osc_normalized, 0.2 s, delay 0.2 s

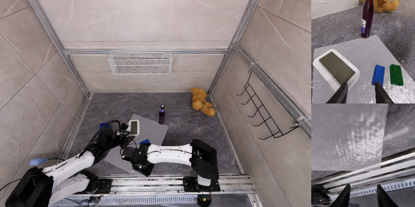R 66 24 76, -8 9 -99, -43 -90 -5, 43. L 258 107 121, 57 -66 -48, -73 -68 8, 43. Camera -105 -39 866, 64 -2 -76, -2 -100 1

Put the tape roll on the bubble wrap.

[-0.224, 0.123, 0.019, 0.030, -0.132, 0.342, 0.08, 0.044, 0.175, 0.040, 0.058, 0.131, 0.234, 0.08]
